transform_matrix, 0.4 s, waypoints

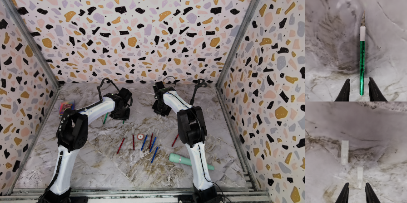R 473 -143 37, 20 6 -98, -43 -89 -15, 25. L 452 84 26, 27 -1 -96, -11 -99 -3, 29. Camera -136 -75 877, 64 -2 -76, -2 -100 1
right matrix: 0.882 -0.427 0.199 0.473 -0.447 -0.892 0.065 -0.143 0.150 -0.146 -0.978 0.037; gripper: 0.025
left matrix: 0.955 -0.114 0.273 0.452 -0.116 -0.993 -0.006 0.084 0.272 -0.026 -0.962 0.026; gripper: 0.029

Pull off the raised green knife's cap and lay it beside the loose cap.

right matrix: 0.882 -0.416 0.222 0.454 -0.441 -0.894 0.075 -0.137 0.168 -0.164 -0.972 0.099; gripper: 0.026
left matrix: 0.944 -0.114 0.311 0.437 -0.110 -0.993 -0.029 0.091 0.312 -0.007 -0.950 0.093
